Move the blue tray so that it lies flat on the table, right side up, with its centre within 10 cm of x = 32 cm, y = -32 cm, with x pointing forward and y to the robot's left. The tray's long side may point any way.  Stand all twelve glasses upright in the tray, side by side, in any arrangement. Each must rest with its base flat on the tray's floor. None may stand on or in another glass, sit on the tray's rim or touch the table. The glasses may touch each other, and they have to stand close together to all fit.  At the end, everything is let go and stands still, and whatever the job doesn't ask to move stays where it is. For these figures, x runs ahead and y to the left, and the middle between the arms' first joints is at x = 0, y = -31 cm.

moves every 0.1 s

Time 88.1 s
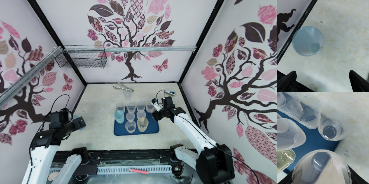C551 R532669336467583544580500560073 L391654307474581552589499546089

R492513499 L483504505498502500500
R492514497 L484504504498501500500
R494512497 L492502504
R495512497 L494501503500503500500
R496511497 L495502503
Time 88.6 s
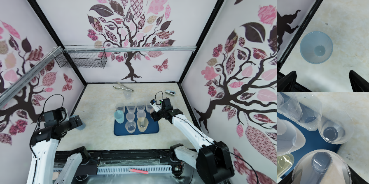C551 R530673337467582546581499559073 L384655309473582550588500548089

R496511496 L494502502
R496511495 L494503502
R496511495 L495503502
R496511495 L495503502
R497510494 L497502501
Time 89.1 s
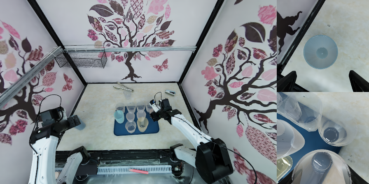C551 R529675338467582546581499559073 L381656310473582550588500548089

R498508494
R498506494 L502501499
R498506493 L503501499
R498506493 L503501498
R498506492 L502501498
